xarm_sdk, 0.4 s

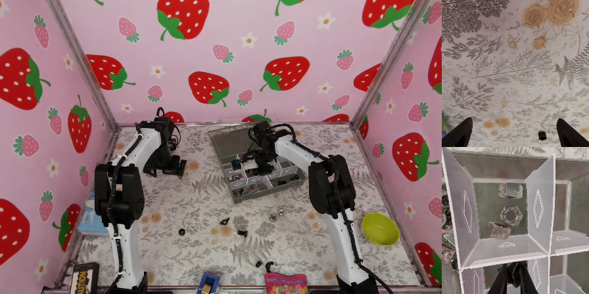R 455 -61 43, 11 33 -94, 95 24 20, 16. L 402 256 102, 0 0 -100, -12 -99 0, 96. Camera -124 46 900, 64 1 -77, 0 -100 -2
right.set_servo_cartesian([454.7, -61.0, 42.7, 168.1, -16.9, 107.6])
right.set_gripper_position(142)
left.set_servo_cartesian([401.9, 256.1, 102.1, -179.8, 0.2, -6.9])
left.set_gripper_position(850)

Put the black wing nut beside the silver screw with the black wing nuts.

right.set_servo_cartesian([455.8, -61.0, 44.7, 167.9, -17.1, 107.8])
right.set_gripper_position(0)
left.set_servo_cartesian([401.7, 256.0, 102.2, -179.8, 0.3, -6.9])
